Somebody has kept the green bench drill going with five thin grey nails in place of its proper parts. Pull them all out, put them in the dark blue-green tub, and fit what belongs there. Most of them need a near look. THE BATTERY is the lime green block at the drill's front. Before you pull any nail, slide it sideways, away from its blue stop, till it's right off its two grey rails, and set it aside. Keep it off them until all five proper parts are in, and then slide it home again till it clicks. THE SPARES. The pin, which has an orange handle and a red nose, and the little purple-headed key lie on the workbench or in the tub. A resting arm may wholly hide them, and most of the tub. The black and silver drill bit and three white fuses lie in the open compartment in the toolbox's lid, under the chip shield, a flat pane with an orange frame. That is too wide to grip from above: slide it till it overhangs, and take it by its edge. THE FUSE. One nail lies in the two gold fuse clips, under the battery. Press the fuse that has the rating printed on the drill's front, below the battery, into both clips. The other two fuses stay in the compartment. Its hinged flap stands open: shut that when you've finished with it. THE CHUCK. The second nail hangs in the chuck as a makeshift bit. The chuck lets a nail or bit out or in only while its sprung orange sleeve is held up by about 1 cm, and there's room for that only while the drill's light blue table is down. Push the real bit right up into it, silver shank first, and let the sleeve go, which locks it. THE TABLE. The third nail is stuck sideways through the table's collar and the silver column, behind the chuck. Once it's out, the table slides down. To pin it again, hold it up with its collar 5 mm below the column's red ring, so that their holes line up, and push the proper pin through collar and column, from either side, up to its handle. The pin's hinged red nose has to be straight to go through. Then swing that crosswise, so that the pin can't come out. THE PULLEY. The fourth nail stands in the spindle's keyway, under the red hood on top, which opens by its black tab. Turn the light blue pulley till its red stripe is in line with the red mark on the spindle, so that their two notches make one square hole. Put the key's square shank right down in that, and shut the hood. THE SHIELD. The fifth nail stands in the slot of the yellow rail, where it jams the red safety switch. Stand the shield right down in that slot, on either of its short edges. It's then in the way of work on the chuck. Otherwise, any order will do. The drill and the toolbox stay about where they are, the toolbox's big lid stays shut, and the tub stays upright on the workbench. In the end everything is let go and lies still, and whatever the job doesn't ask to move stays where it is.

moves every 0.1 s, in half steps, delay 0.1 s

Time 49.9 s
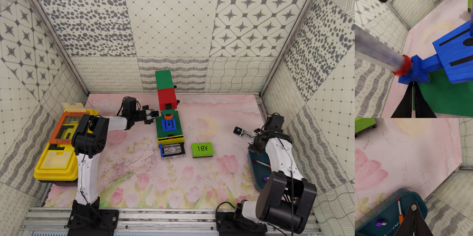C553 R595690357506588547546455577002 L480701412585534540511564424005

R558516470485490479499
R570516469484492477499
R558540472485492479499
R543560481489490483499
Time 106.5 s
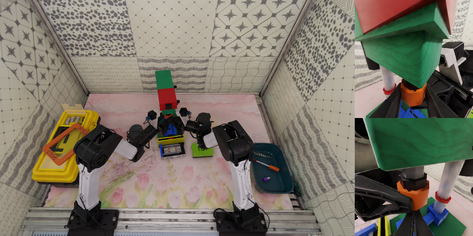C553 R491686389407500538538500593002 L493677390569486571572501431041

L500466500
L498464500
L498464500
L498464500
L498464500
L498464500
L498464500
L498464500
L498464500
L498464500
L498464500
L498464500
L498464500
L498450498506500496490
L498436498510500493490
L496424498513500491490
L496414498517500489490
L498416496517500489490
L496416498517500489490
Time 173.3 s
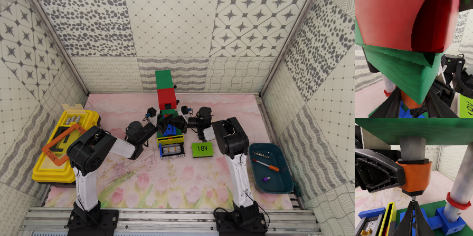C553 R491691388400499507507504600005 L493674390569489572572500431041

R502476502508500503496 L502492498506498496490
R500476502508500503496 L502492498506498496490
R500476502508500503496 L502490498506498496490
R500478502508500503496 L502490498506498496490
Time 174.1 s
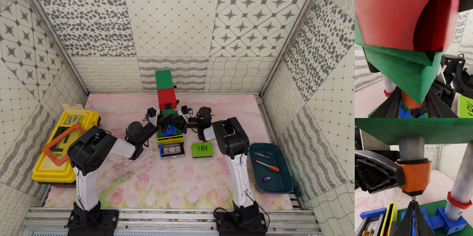C553 R491691388400499507507505600005 L493674390569489572572500431041

R500480502510500503496 L500490498506500498490
R500482502510500501496 L500490498
R500496500 L500490498
L500490498
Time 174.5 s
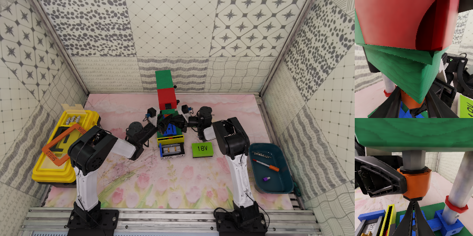C553 R491688389400498507507502600005 L493674390569488572572499431041

L500490498
R502496500500500500496 L500502498
R504494502 L498516498
R504494502 L498530500502500500490
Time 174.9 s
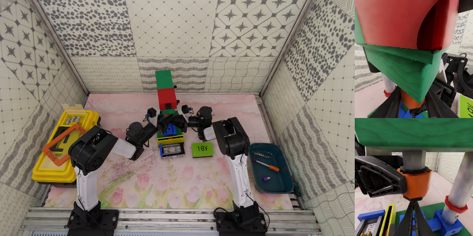C553 R491689389400498507507501600005 L493674390568487572572499431041

R502494502 L498546500500500504490
R502494502 L498550500496500506490
R502494502 L498554500495500508490
R500494502 L498546500495500508490
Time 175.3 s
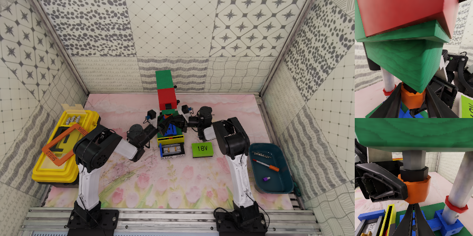C553 R491689389400498507507501600005 L493676390568484572573499431041

R500494502 L498544500493500511490
R500494500 L498544500493500511490
R500494502 L498546500493500511490
R500496502 L498546500493500511490
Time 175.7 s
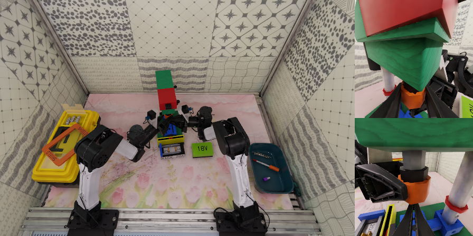C553 R491689389400498507507502600005 L493676390568484572573498431041

R500496502 L498546500493500511490
R500496502 L498538500495500510520
R500496502 L498528500495500510520
R500506502 L498530500495502510518
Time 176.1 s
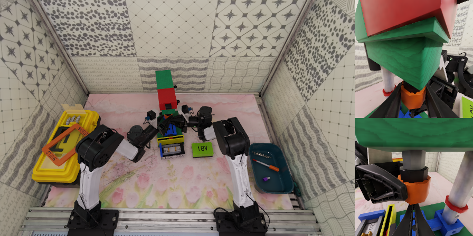C553 R491689389400498507507502600005 L495673389569478569571498429059

R502518502 L488554505487494517500
R502516502 L472568496482492523500
R500516502 L461570489480492525500
R500516502 L455570481480490527500
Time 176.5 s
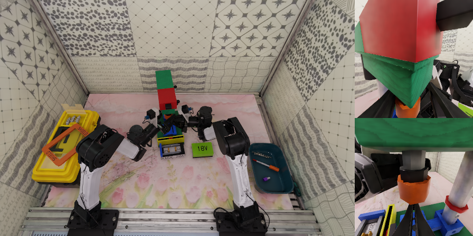C553 R491689389400498507507502600005 L495670388569475568569498428059

R502516502 L459568487480490527500
R502516502 L461568489480490527500
R500516502 L462570495480490527500
R500516502 L460572495478488530500
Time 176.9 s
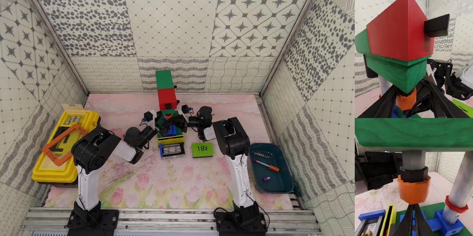C553 R491689389400498507507502600005 L493670384571476566568498427059

R502516502 L460572495478488530500
R502514502 L456576499478486530500
R502514500 L454580501476484530500
R502514500 L454580505478484530500
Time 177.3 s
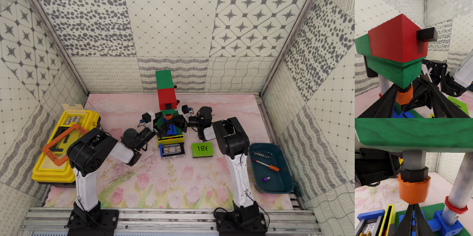C553 R491689389400497507507500600005 L492668381572476565567498426059

R502514500 L459580509478484530500
R502514500 L461582513478484530500
R502514500 L463584515478484530500
R502514498 L465586514476484530500
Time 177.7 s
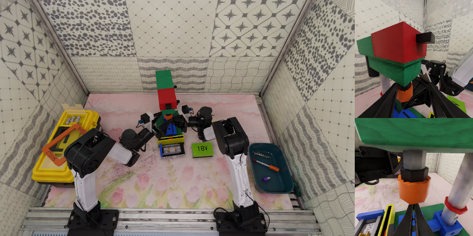C553 R491689389400497507507499600005 L491668380572476565567499425059

R502514500 L465586514476484528500
R502514500 L465586514476484528500
R502512500 L471582516478484528500
R502512498 L485574515480488523500
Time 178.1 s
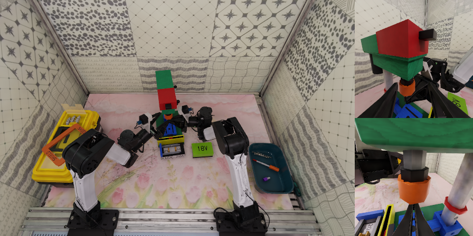C553 R491689389400497507507499600005 L487670380571480568569500428059

R502512498 L495564512479492519500
R502512498 L499556510481496515500
R502512498 L501546508483498511500
R500512498 L500536504485500509500
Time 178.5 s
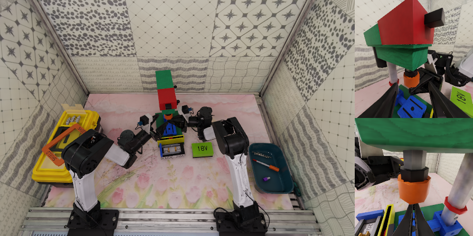C553 R491689389400497507507499600005 L486675381570487571571502430059

R500512498 L500526502488500505500
R500512498 L500516500492500503500
R502512498494502498496 L502506500
R500510498494502498496
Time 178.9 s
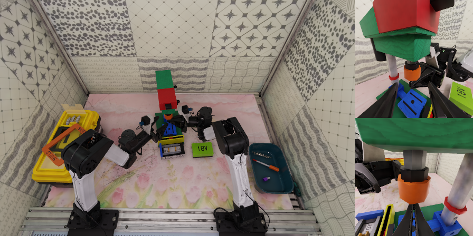C553 R491689389400497507507498600005 L486679381570492571572501430059

R500510498494500498496
R502510498494500498496 L502496500
R500510498494500498496 L502496500
R500510498494500498496 L502496500
R502510498494500498496 L502496500
R500510498 L502496500
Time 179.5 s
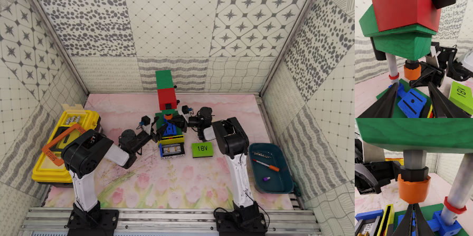C553 R491689389400497508508499600005 L486679381569493572572500430059

R500508498 L502496500
R500506498 L502496500
R500506498 L502496500
R500506498 L502496500
R500506498 L502496500
R500506498
R500506498
R500506498
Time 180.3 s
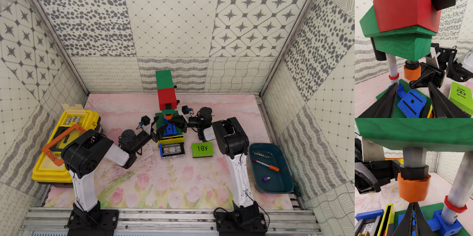C553 R491689389400497508508499600005 L486678381569492572572500430059

R500504498
R500504500
R500504500
R500504498
R500504500
R500502498498500500516 L501490492509502513500
R498500498502500500516 L505480482518504525500
R498498500502500502512 L504470474526504534494
R492484507508502503500 L502470470529506540494
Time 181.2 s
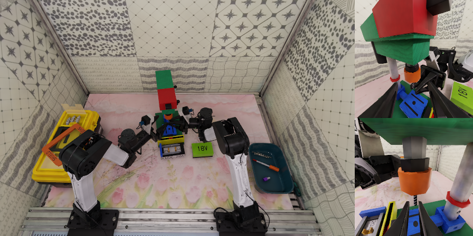C553 R492691388400499506506504600019 L486673381569490571572509431057

R490480507512502503500 L504486466527506546493
R491480509512504503500 L506500464524506551500
R519480509512504503500 L507506461522506553494
R547478507512504503500 L507506461522508555500
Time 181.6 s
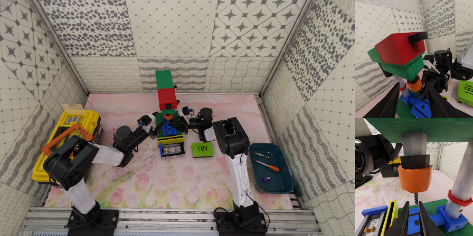C553 R492692388400499506506505600019 L485665378571491570568533435049

R566468503512504501500 L509508461522508555494
R570454499514504501500 L508510463522508555500
R550416495516506495500 L510514467520508553494
R531382490519506489500 L510512473519508549500
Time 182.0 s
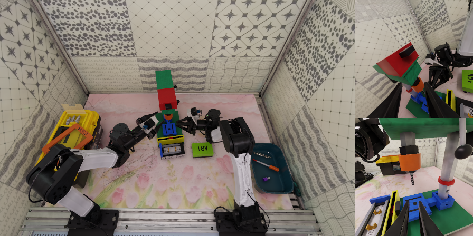C553 R505694388400501510510510599019 L485661374573497568558556440042

R516380493519506489500 L511512479515506541500
R512386493515506485500 L511504483515506537500
R516412495505510482500 L509496485517506537500
R516422499501512480500 L507492487516506535500
